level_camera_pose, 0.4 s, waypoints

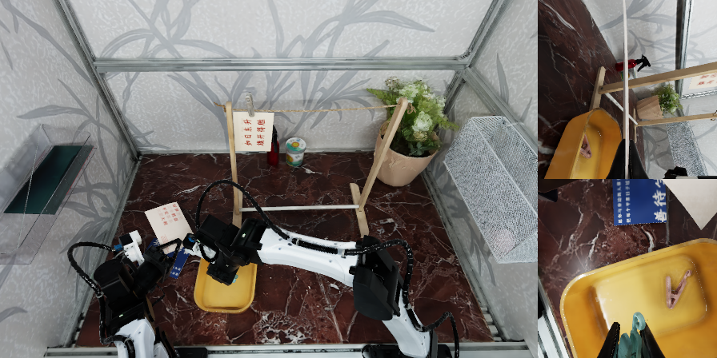R -133 765 325, -39 91 13, 36 2 93, 20. L -244 724 376, 45 17 88, 34 -94 1, 1. Camera 886, 0 77 64, 100 0 0
R467691331461591513536502593020 L439681344545517588534406501001

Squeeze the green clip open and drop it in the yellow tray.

R467706330466593514537500593018 L429692339543529585520405523000
